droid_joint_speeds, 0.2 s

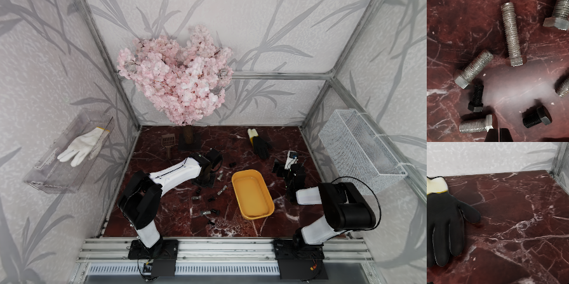R joints 2 91 20 52 11 2, 385 -326 103, 93 -17 -34, -17 -99 2, 92. L joints -40 99 71 -54 -6 -25, 266 99 93, 16 0 -99, -25 -97 -4, 0. Camera -115 61 880, 63 -1 -77, 0 -100 1

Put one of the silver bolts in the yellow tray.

[0.00, 0.00, 0.00, 0.00, 0.00, 0.00, 0.00, 0.11, 0.00, -0.04, 0.08, 0.08, 0.44, 0.86]
